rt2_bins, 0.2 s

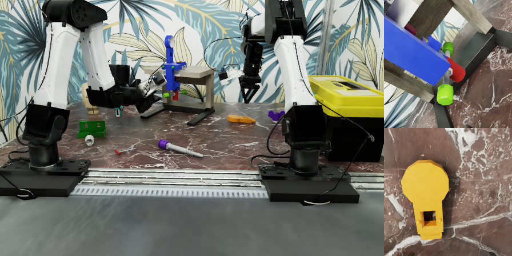R 468 -229 90, 10 11 -99, 99 1 10, 54. L 419 99 105, 82 -54 -17, -48 -50 -72, 27. Camera -658 -73 354, 95 4 -32, 4 -100 0

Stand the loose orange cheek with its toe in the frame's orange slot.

0 127 128 127 128 128 128 110 124 126 139 103 144 131 182
